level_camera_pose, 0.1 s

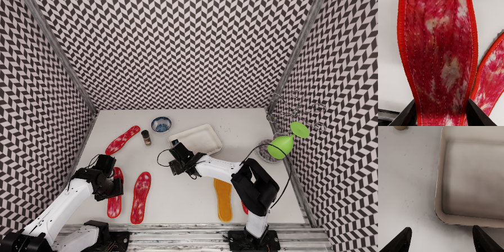R -55 828 441, -27 82 51, 88 -1 48, 77. L -343 823 292, -3 99 14, 97 -1 26, 60. Camera 896, -1 78 63, 100 2 0
R486707360473582551588499548077 L414706323497599514597499526060

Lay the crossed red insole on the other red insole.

R467701374453567557577500564076 L414703324496598517596500527040
